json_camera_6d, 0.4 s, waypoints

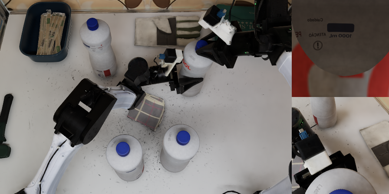R 152 -133 713, -71 -7 70, 43 -83 35, 30. L 155 -89 826, 98 -15 -11, 10 91 -41, 77. Camera 854, -1 -40 -92
{"right": {"position": [0.152, -0.133, 0.713], "rotation": [-0.559, -0.549, -0.622, 0.429, -0.833, 0.351], "gripper": 0.030}, "left": {"position": [0.155, -0.089, 0.826], "rotation": [-0.158, -0.392, -0.906, 0.096, 0.907, -0.409], "gripper": 0.077}}

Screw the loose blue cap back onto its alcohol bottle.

{"right": {"position": [0.152, -0.142, 0.715], "rotation": [-0.423, -0.738, -0.525, 0.731, -0.621, 0.284], "gripper": 0.014}, "left": {"position": [0.153, -0.101, 0.816], "rotation": [-0.152, -0.394, -0.907, 0.179, 0.891, -0.417], "gripper": 0.060}}
